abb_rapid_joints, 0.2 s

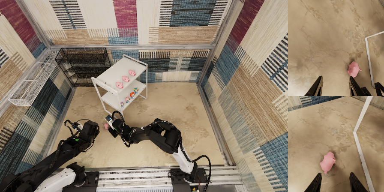R joints 60 122 67 26 9 2, 306 162 64, 57 66 -49, 77 -64 3, 47. L joints -25 55 26 -26 -26 -72, 251 270 91, 64 19 -75, 67 -61 42, 42. Camera -117 -60 898, 63 -1 -78, -3 -100 -1
T_ROB_R: MoveAbsJ [60.0,122.3,66.9,25.9,9.4,2.3], vmax, fine, tool0;
T_ROB_R: g_MoveTo 47.2;
T_ROB_L: MoveAbsJ [-25.3,55.5,26.0,-25.6,-26.4,-71.9], vmax, fine, tool0;
T_ROB_L: g_MoveTo 41.9;

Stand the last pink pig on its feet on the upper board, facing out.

T_ROB_R: MoveAbsJ [56.7,116.4,60.3,34.0,-5.1,-8.7], vmax, fine, tool0;
T_ROB_L: MoveAbsJ [-33.8,65.7,21.9,-10.9,-39.9,-69.4], vmax, fine, tool0;
T_ROB_L: g_MoveTo 43.0;
